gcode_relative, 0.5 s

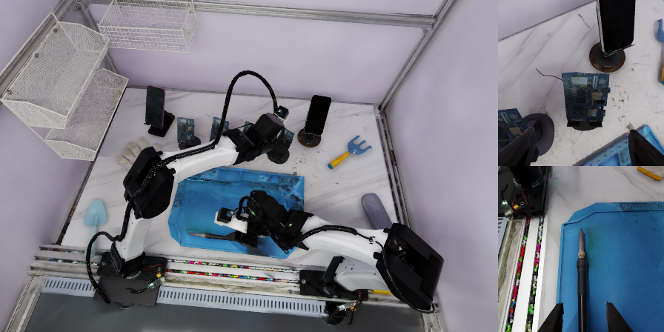R 112 21 91, 3 76 -64, 100 -4 0, 38. L 415 -102 154, 66 -38 -65, -52 -86 -3, 79. Camera -127 -37 889, 50 2 -86, 8 -100 3

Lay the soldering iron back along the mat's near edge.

T2 G91 G1 X0.6 Y0.1 Z0.2 A-0.2 B-0.1 C-0.2 S79.4
